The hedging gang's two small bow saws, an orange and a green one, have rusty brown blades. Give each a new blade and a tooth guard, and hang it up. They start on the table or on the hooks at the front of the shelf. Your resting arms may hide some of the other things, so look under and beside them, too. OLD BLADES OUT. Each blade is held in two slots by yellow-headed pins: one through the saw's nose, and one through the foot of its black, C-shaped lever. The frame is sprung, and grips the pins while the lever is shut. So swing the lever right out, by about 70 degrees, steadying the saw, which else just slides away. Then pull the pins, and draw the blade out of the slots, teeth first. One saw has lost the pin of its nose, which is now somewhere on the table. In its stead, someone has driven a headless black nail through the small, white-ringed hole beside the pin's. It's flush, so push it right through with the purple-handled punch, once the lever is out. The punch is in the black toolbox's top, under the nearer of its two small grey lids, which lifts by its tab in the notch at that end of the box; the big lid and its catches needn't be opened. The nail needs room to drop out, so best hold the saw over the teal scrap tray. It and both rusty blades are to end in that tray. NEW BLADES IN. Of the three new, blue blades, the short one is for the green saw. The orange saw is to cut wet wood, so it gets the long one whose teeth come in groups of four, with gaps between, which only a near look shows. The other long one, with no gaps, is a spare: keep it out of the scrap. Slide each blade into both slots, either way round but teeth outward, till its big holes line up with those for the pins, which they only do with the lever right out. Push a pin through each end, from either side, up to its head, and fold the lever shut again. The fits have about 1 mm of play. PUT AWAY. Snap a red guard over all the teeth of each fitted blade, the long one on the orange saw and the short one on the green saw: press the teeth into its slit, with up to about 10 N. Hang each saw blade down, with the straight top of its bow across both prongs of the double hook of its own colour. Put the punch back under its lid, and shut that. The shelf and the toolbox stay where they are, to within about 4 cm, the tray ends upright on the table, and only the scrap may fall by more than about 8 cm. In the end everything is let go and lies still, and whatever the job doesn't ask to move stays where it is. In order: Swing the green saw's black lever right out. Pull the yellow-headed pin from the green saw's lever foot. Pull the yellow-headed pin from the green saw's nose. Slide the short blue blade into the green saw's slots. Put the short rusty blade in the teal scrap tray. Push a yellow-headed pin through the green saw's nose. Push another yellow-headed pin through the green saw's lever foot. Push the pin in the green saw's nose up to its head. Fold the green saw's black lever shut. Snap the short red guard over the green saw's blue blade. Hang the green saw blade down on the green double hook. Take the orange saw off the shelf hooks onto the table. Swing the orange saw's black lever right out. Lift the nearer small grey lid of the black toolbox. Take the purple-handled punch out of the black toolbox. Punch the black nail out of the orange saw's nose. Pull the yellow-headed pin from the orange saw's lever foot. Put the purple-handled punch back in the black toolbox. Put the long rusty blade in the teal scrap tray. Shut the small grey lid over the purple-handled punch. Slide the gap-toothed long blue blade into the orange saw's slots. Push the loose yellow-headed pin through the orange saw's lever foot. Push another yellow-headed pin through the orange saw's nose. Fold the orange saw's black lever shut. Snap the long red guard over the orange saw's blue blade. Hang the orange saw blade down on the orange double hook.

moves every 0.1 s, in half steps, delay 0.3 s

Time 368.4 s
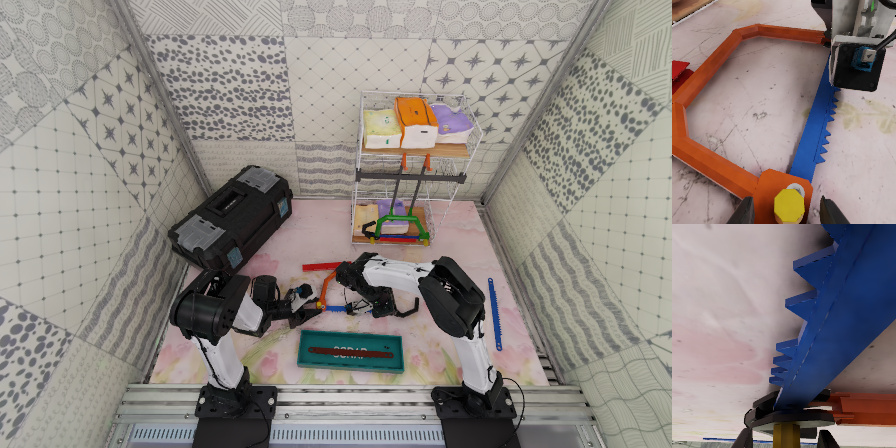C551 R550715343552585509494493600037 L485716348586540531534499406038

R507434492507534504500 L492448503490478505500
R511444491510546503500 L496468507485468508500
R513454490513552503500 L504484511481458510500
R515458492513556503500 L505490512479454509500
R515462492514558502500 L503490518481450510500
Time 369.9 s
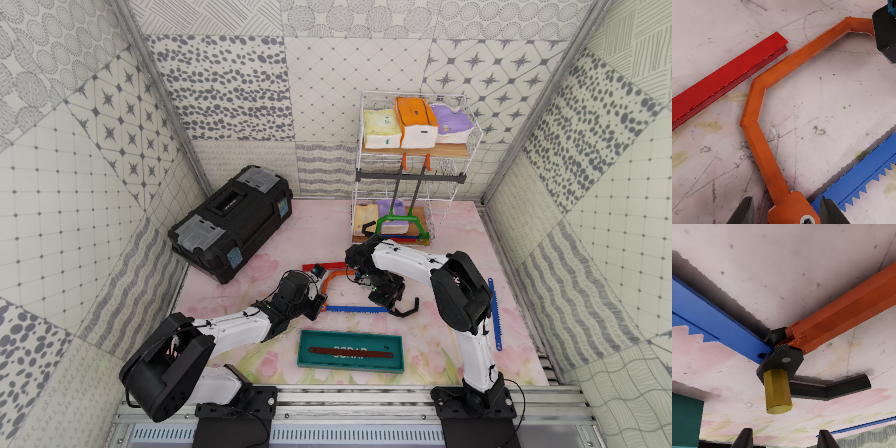C551 R550709340546588488564477573037 L487704352542567561584497445038

R515474492517560504500 L496490523487442510500
R512474495517560504500 L495514525492456506500
R513474498519560506500 L492534528496468502500
R511476499519560506500 L490530521500480500500
R511476499519560506500 L500506518504488495500
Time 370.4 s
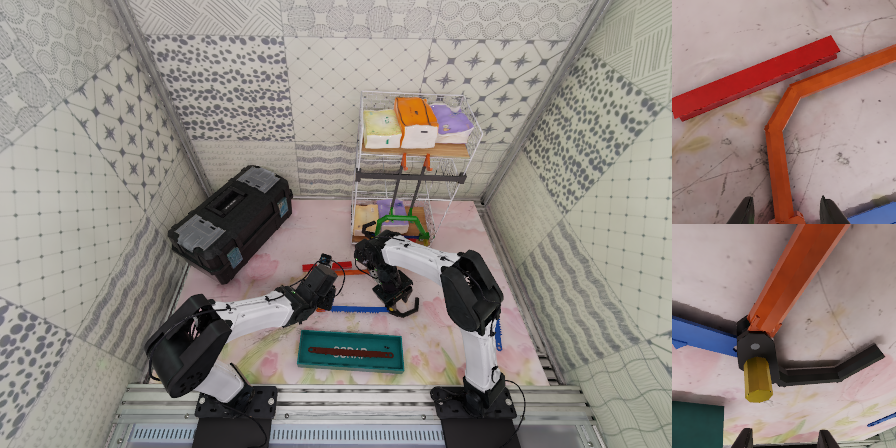C551 R552708338539590481585473545037 L489704356516575564597502474038

R510476501519558506500 L506482521509492489500
R509478502520558504500 L509476521509494489500
R510478501520558504500 L508478518509496489500
R510478501520560504500 L507480516508496491500
R509478502519560506500 L507480516507496492500
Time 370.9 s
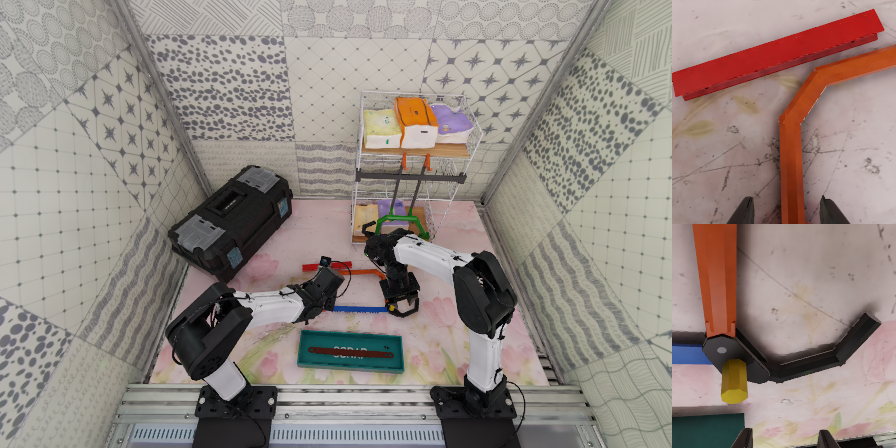C551 R553707337530593477595472510037 L487710356506579561598506482038

R509478505519560506500 L504484511505498494500
R509478505519560506500 L505486507504500495500
R510480503520560504500 L506486505
R510480503520560504500 L505490504
R509480505520560504500 L503492503
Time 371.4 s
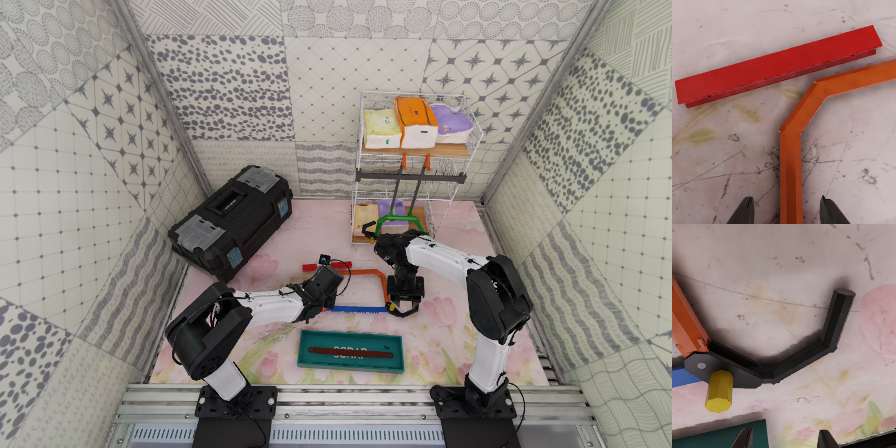C551 R553707337520595477593474475037 L488709357507577563599504484038

R509480508520560504500 L503494503
R509480508520560504500 L503496500
R509480508520560504500
R509480508519562506500
R511482509519562506500
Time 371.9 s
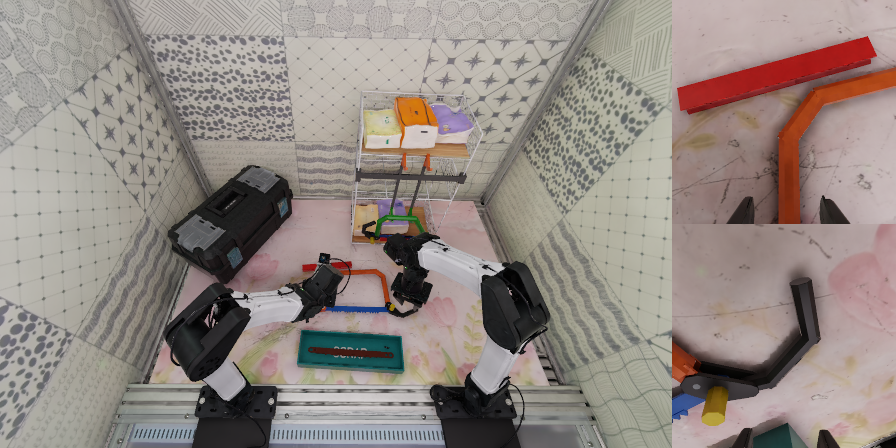C551 R554707337512597479581478446037 L488708358508576564599503485038

R511484509520562504500 L500504497
R508486509520560504500
R508486509520560504500 L500504497
R508494512517546504500
R508500512514532502500
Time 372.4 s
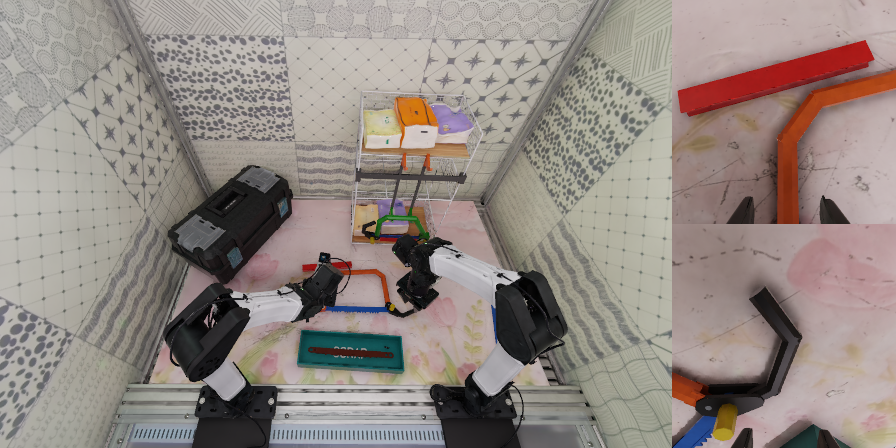C551 R554707338504599486555486417037 L488707358508576565599502485038

R505504512510520501500
R505504512508512499500
R506504511508508499500
R509506508507508498500
R510508506506506500500
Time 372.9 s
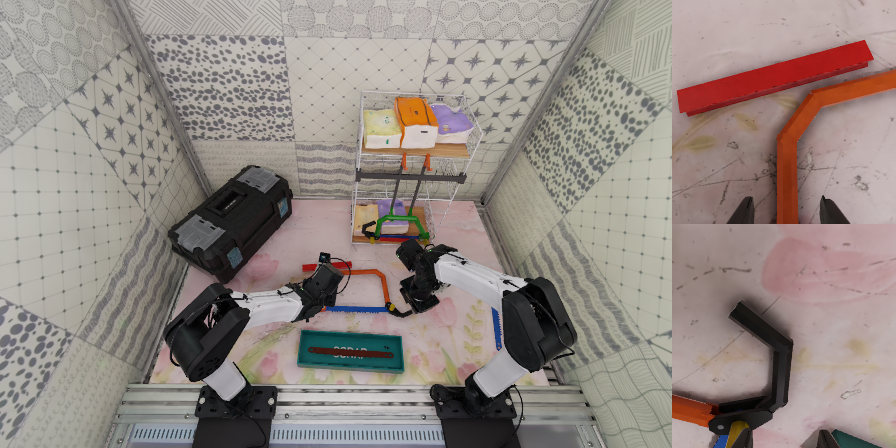C551 R555710339500600491536492407037 L488707358508576565599502485038

R508502509506506500500
R506496508506504500500
R505492507504504498500
R506492505
R505492504
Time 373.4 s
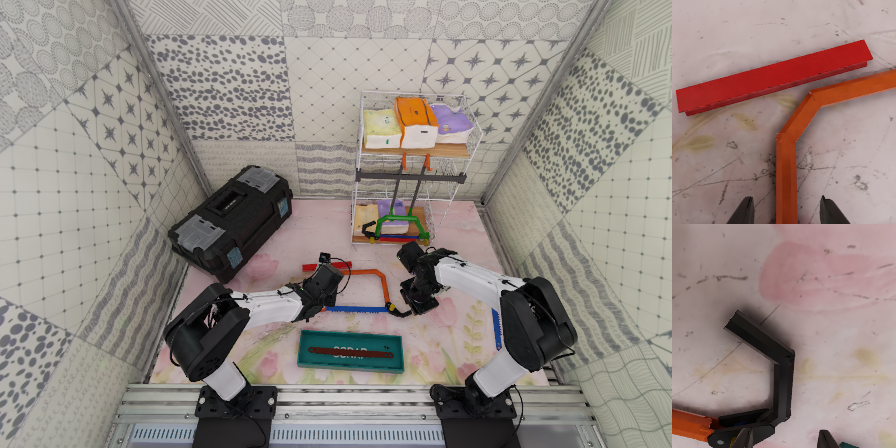C551 R555712339499600493534494406037 L488707358509576565599502484038

R505492504
R506492502
R506492502
R505492504
R505492504
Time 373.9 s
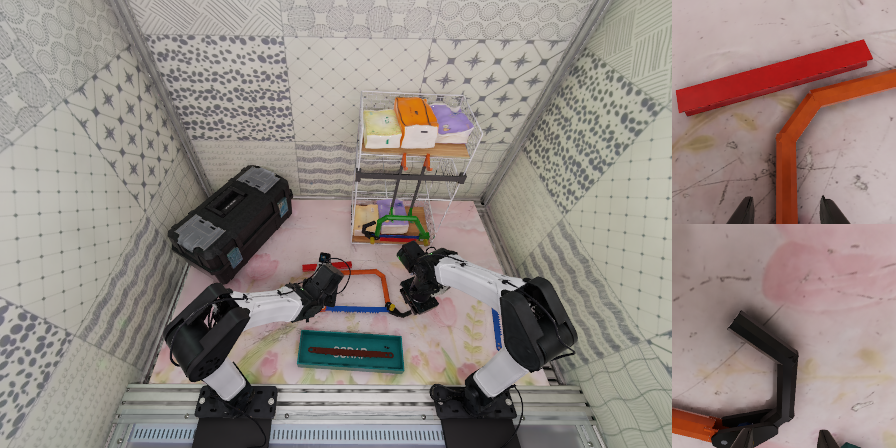C551 R555712340499600493533494406037 L488707358509576565599502484038

R505492504
R502492504
R500494503
R497494503
R497496503
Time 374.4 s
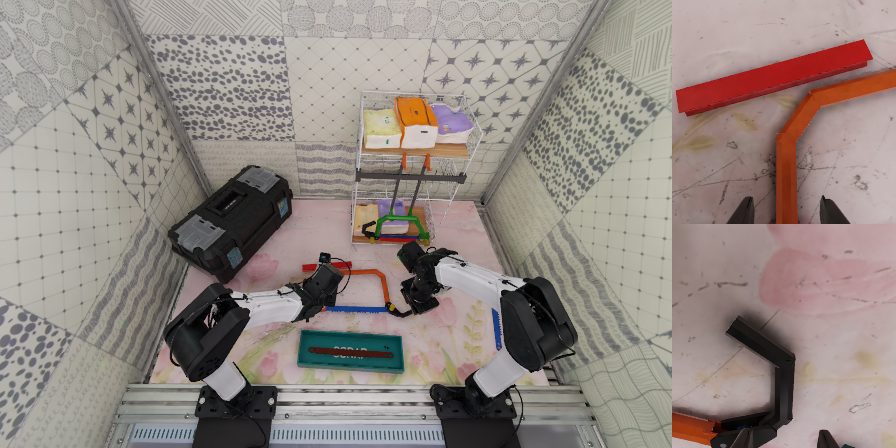C551 R556712340500600493532494405037 L488707358509576565599502484038

R497498503
hold
hold
hold
R500514500 L500514503
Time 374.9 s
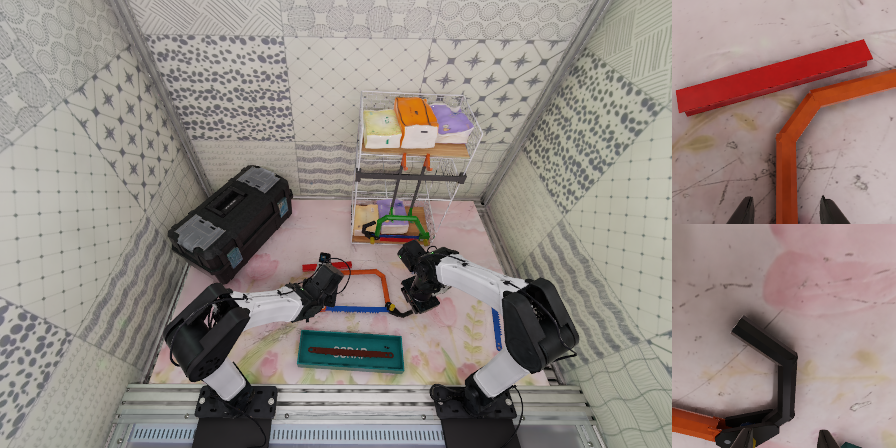C551 R556711340500600494532495405037 L488708358509576564599502484038

R500528500 L500526506
R500540500 L502538510
R501550496 L504540511
R504550493 L505528512
R502546494 L508518515504498495500
R502542494 L510514516504498495500
R502540494 L508516515
R505542491 L507516514
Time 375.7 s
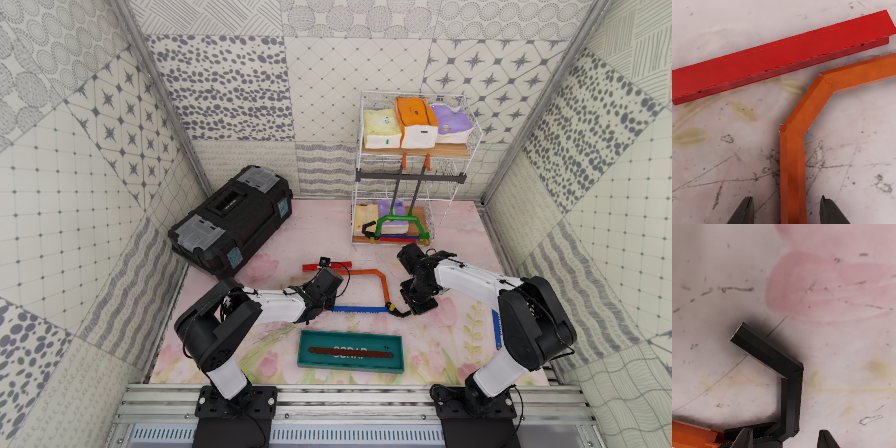C551 R555715341499600496532496405037 L487714358507577563599504484038

R505542491 L505516512
R505542491 L506518511
R505536491 L505514510
R505530491 L506508508
R505526491 L505502507
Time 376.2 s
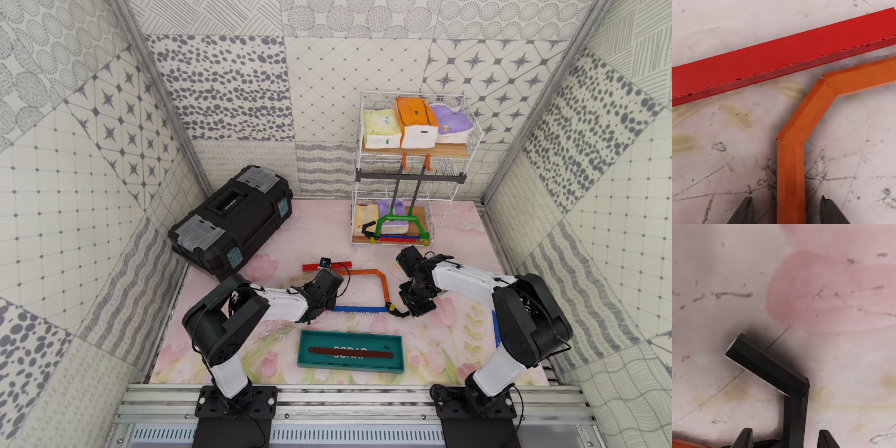C551 R555718341499600496532497405037 L488717359507577563599504485038

R506524490 L505502507
R506524487 L505504507
R508520488 L503504505
R502510494 L503504505
L502500504
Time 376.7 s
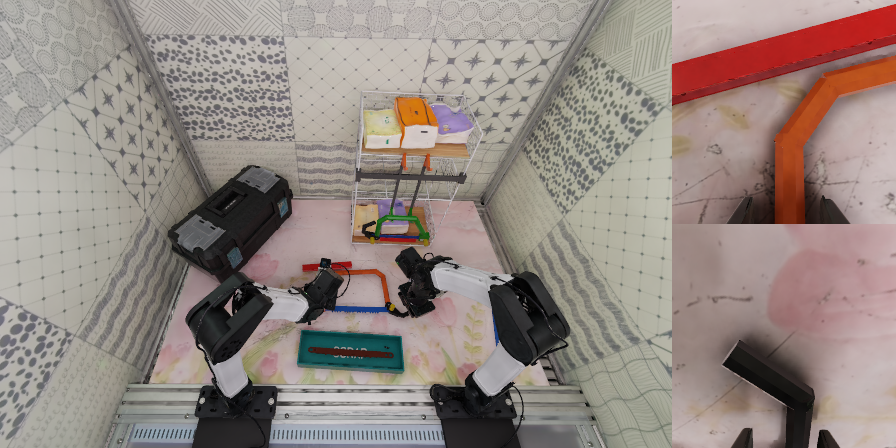C551 R555721341499600496532497405037 L488718360507577564599503485038

hold
hold
hold
hold
R501500498500498500463 L500500500500500500462
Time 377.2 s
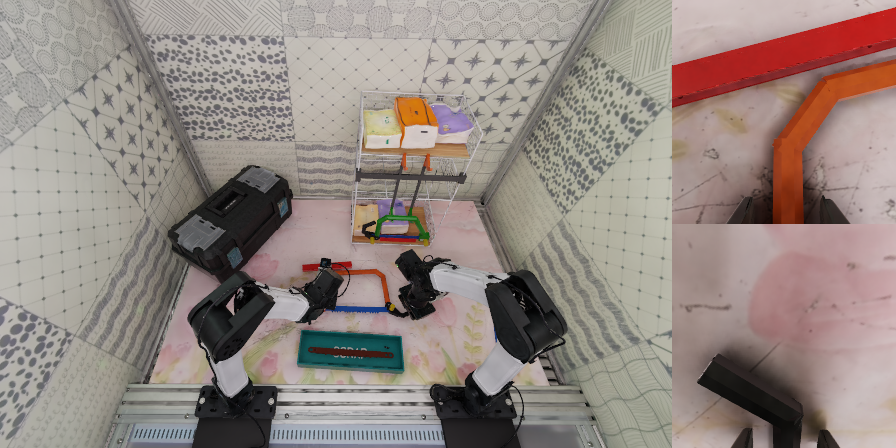C551 R556722340500600495532495405037 L489718360508576564599503485038

R501500498500500500463 L500500500500500500462
R500500500500500500484 L500500500500500500484
R500500500500500500488 L500500500500500500486
R500500500500500500488 L500500500500500500486
R500500500500500500488 L500500500500500500486
hold
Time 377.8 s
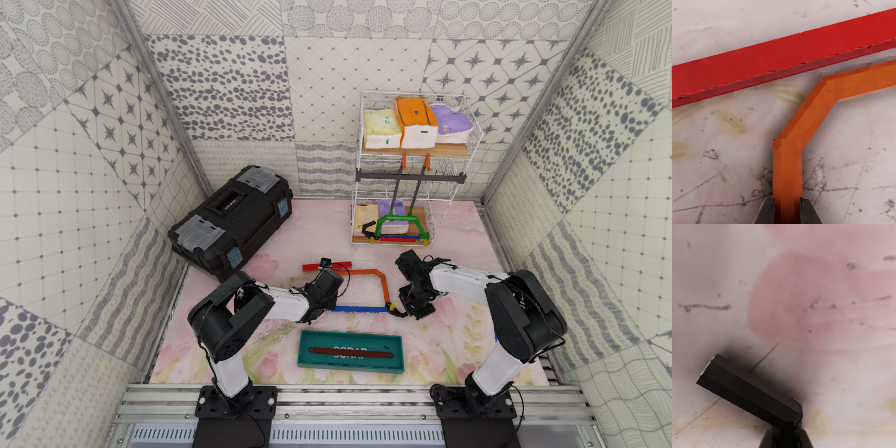C551 R556723340500600494532495405012 L489718360508576564599502485015

hold
R502500504500490500490
R502500510500482500490 L501500498
R504500520501466498490
R505500528501454498490
R503500534501444498490 L501500498500496500490
R503500537501440498490
R500500537501438498490 L503500497
R498500536501438498490
R496500536501436498490 L501500498500496500490
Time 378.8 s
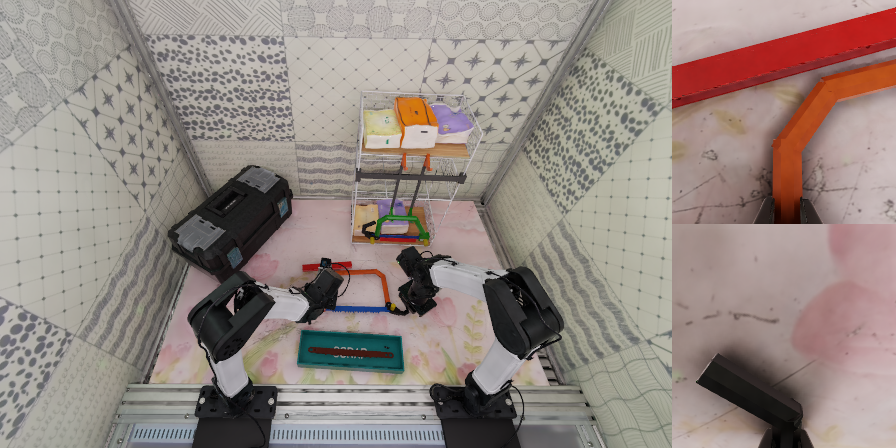C551 R557723342501600494549495413013 L489718360508576564599502485015

R496500536501436498490
R493500536501436498490
R493500536501436498490 L504500498500496500490
R488500535501434498490
R485500532501434498490
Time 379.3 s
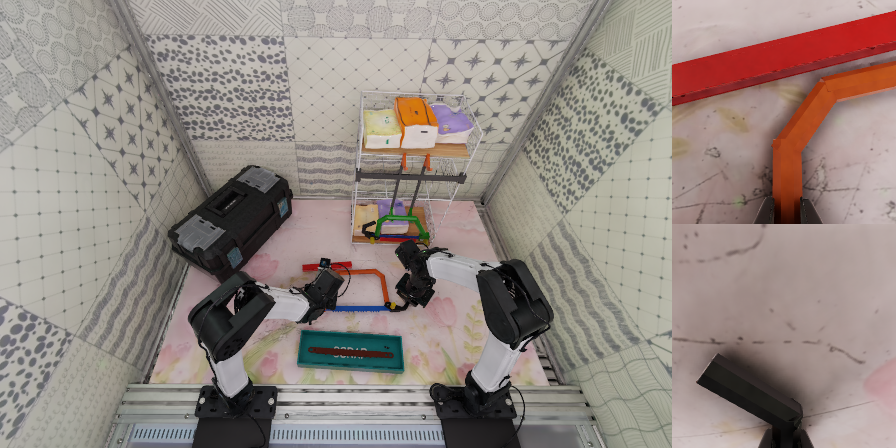C551 R557723347502600495575495434013 L489718360507576564599502487015

R482500530501434498490
R482500530503434500490 L503500500500498500490
R486500522503450500490
R485500521503452500490
R483500520501456498490
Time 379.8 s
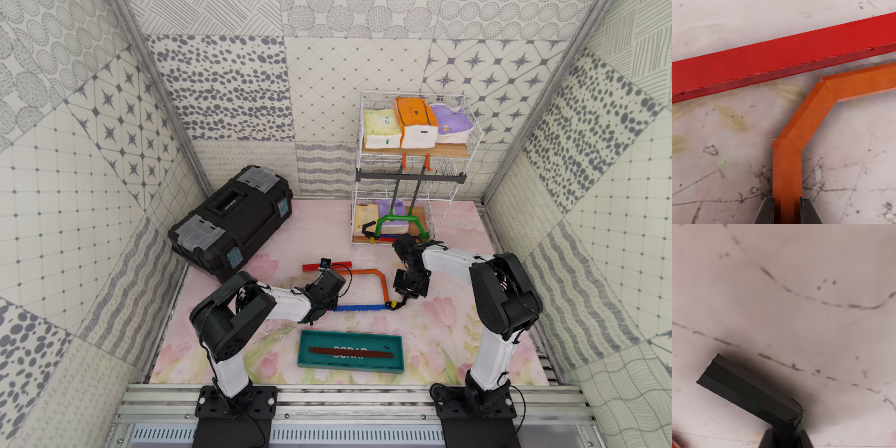C551 R557723352504600496592495462013 L489718360506576564599502489015

R479500521500454500490
R477500520503454500490
R479500519503456500490
R477500517503456500490
R480500514502462501490
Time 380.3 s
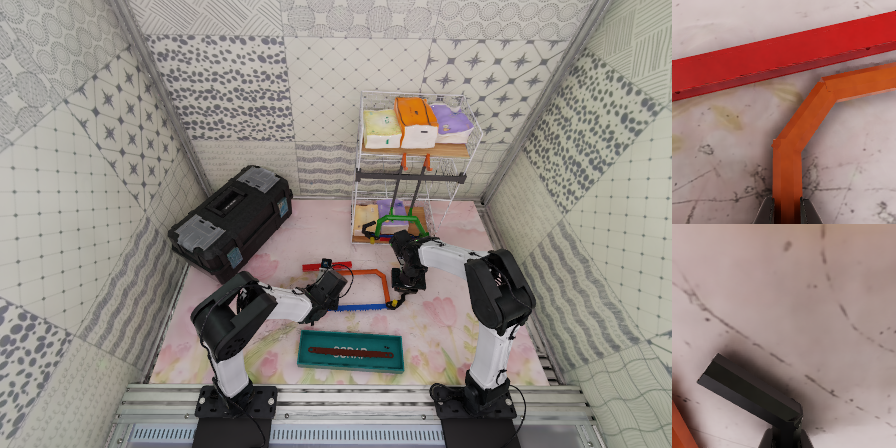C551 R556723354504600497599495484013 L490718360506576564599502489015

R484500513502472501490
R488500508502480501490
R489500506502482501490
R489500506500484500490
R489500506500484500490
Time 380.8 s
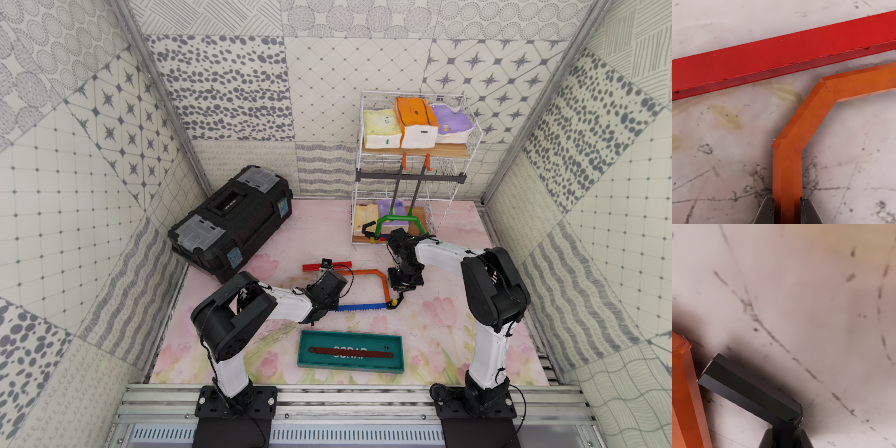C551 R555723356505600498600495499013 L490718360506576564599502489015

R490500505500484500490
R492500501500486500490
R493500499500488500490
R494500498500488500490
R494500498500490500490
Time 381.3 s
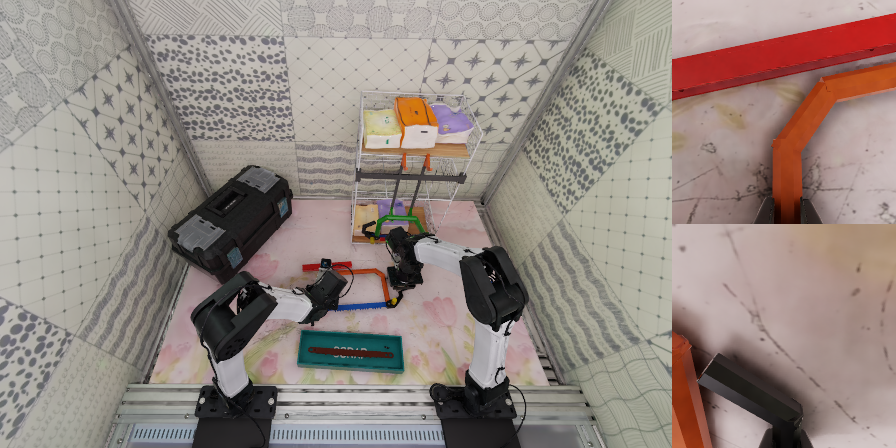C551 R555723357505600498600495501012 L489718360505576565600502490015

R495500496500490500490
R495500496500492500490
R495500496500492500490
R494500495
R497500495
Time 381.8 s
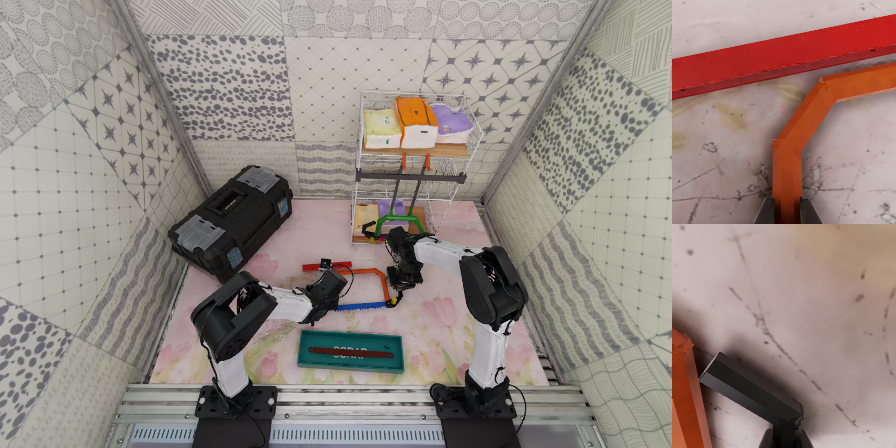C551 R555723358505600498600495503013 L489718360505576565600502491015

R497500495
R497500495
R497500495
R497500495
R497500495
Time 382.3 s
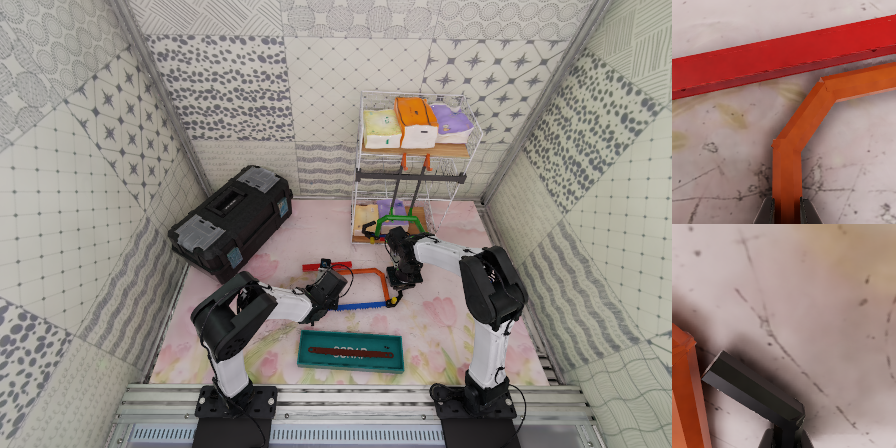C551 R555723358505600499600495505013 L489718360505576565600502491015

R497500495
R498500493
R500500497500500500519
R502500501500500500519
R502500501500508503516
R512498510500528506500
R512474513500536506500 L503500497500500500526
R512448513500538506500 L503500497500500500526
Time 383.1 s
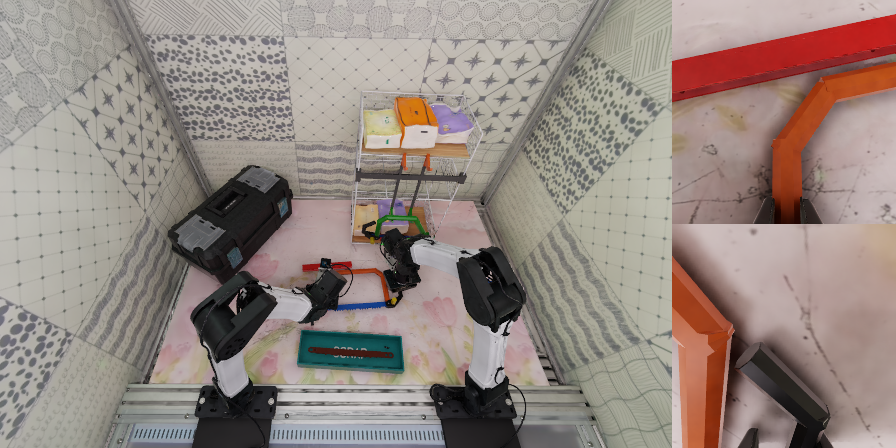C551 R554723356508600500598493520031 L489718360505576565599502490015

R512424513500540506500 L501500498500500500521
R513402522505542507500
R514416523508544507500 L497482495
R519438521508544507500 L496464489
R521464518505544504500 L495438488500496497505
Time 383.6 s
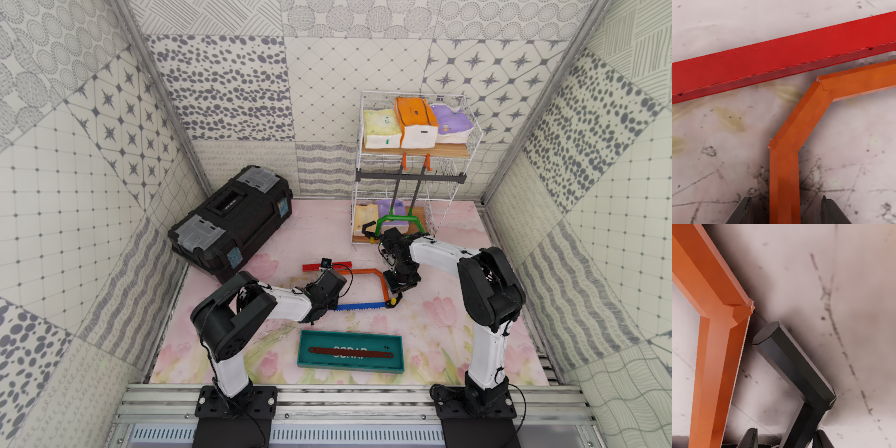C551 R554719355508600497596493526032 L489718360505576564599503488040

R520474520505544504500 L495412490501494496505
R519474524507546504500 L495422503496478489500
R516474527509546505500 L492444509490466484500
R515476526509544505500 L484472510483456483500
R513478522507540504500 L479488506479450482500
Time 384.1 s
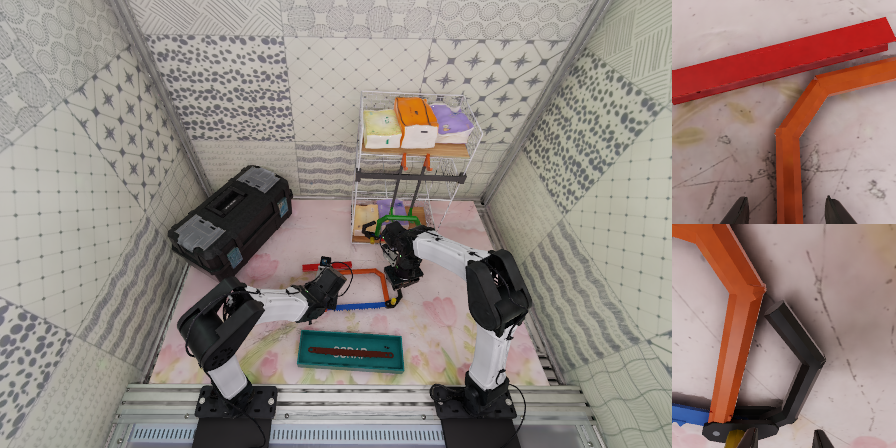C551 R553713355507600497596494526032 L489712358505577563599503488044

R510486513506534502500 L477494512477448480500
R503494505502528501500 L476500516477446480500
R500502500500522500500 L476500516476446479500
R500504500500518500500 L477500514476446479500
R500504500500512500500 L477498514476446479500
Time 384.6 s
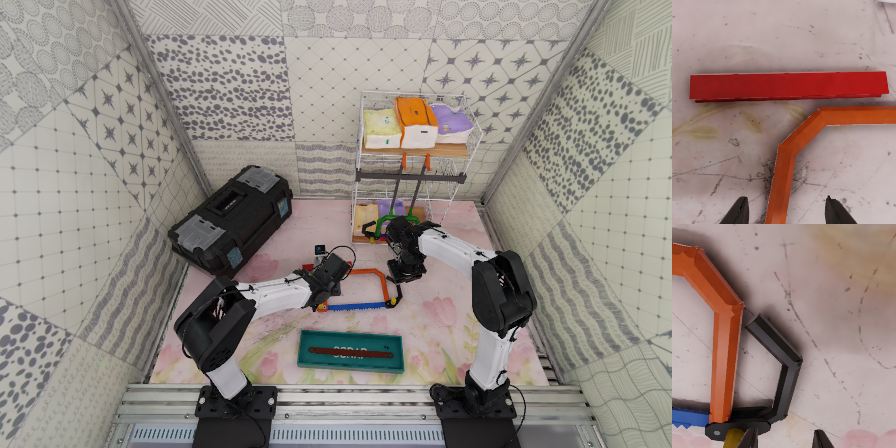C551 R555710358505600500599495516032 L489705361500582558599492511044

R500504500500508500500 L478498513476446479500
L478500513476446479500
L480500511476446479500
L480500511474446481500
L481498510474446481500
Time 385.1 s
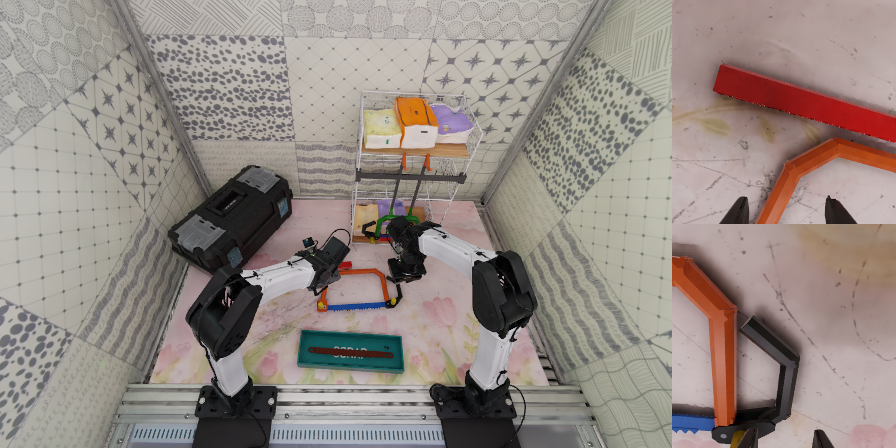C551 R554710358505600500600495508032 L487705365496588547591484538044

L479498509474446481500
L478498507474446481500
L478500507474446481500
R500502497 L479500506473446482500
R501504496 L480500504473446482500
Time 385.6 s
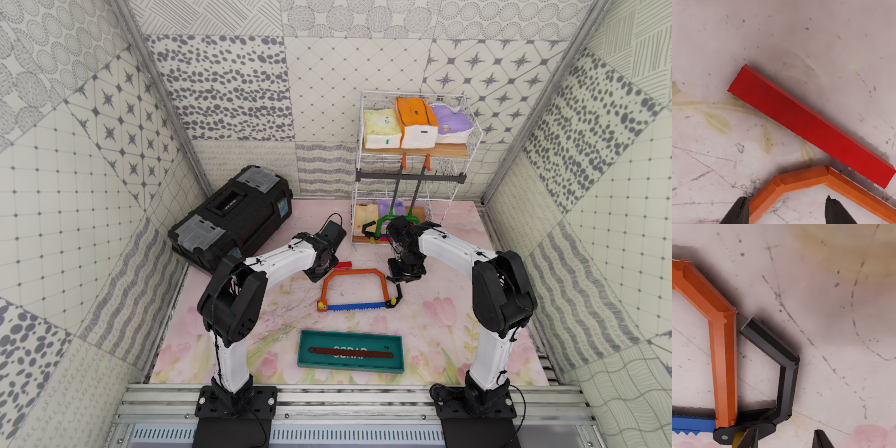C551 R554710358505600500600495506032 L486704370496594534572479567044

R501504496 L482498506472448481500
R501502496 L480498504472448481500
L480498504472446481500
L482498503472446481500
L483498501472446481500
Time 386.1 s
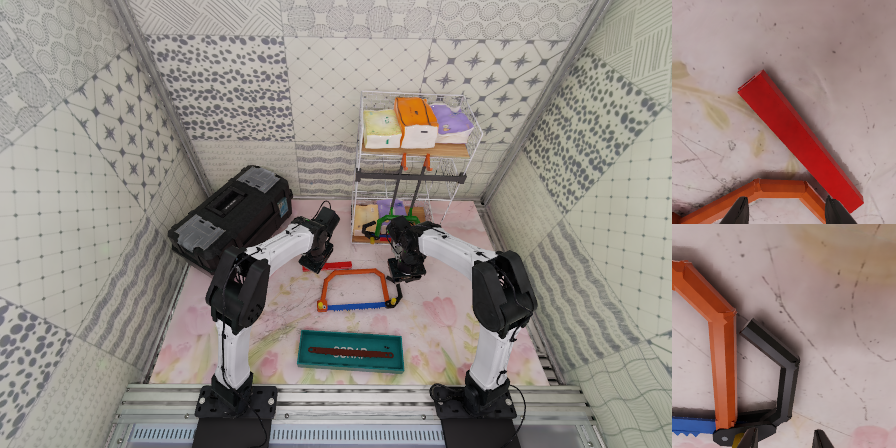C551 R554710358505600500600495506032 L485703374500598521547481586044

L485498503472446481500
L485498503469446481500
L486502498469448481500
L487504497469448481500
L489514488474460488500
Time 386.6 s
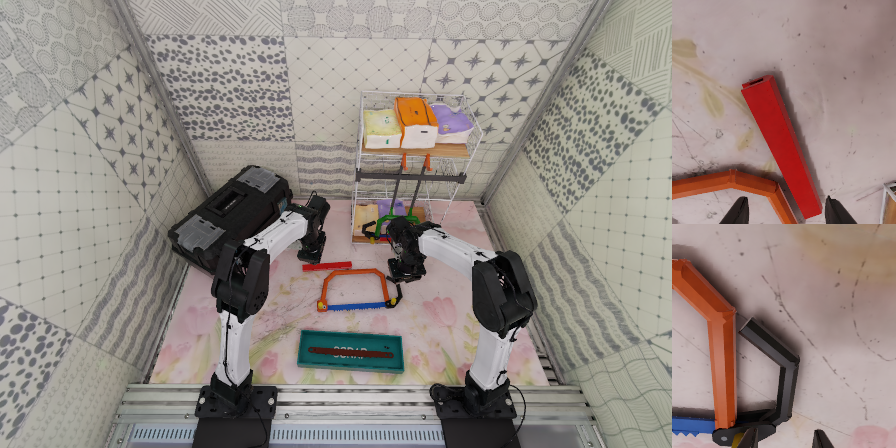C551 R554710358505600500600495506032 L484702379509599511517488598044

L492520488480472493500
L496522486485482495500
L495524488487486497500
L492526491489488498500
L489530491490488499500
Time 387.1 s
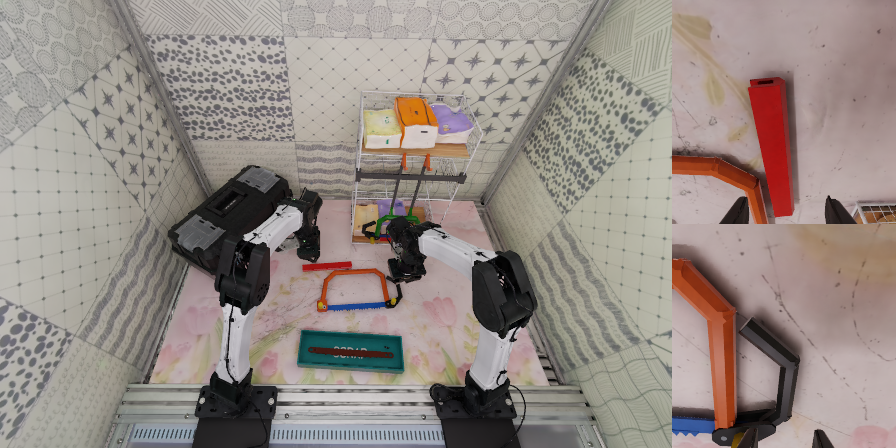C551 R554710358505600500600495507032 L483702381515599504496497600044

L488532492489490501500
L489526491489490501500
L491520492492492501500
L491512492492492501500
L489508491493492499500
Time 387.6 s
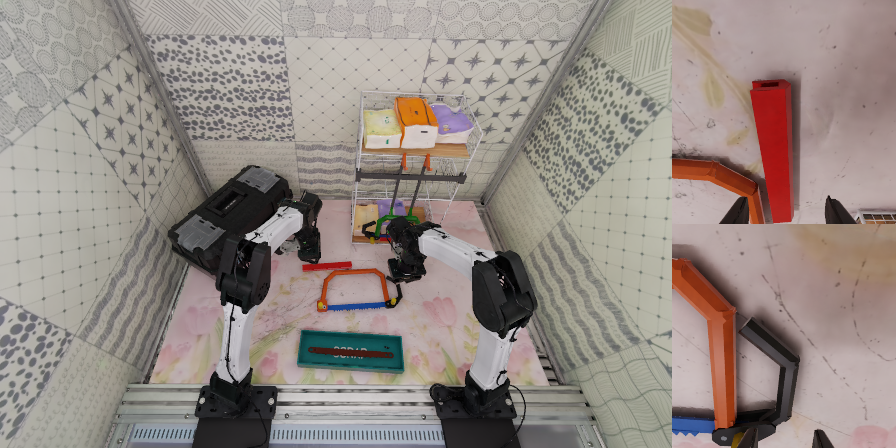C551 R554710358505600500600495507032 L483705381517599502493499600044

L489508491492492501500
L488508490492492501500
L489508491493492502500
L492508488493494502500
L495508488493498502500
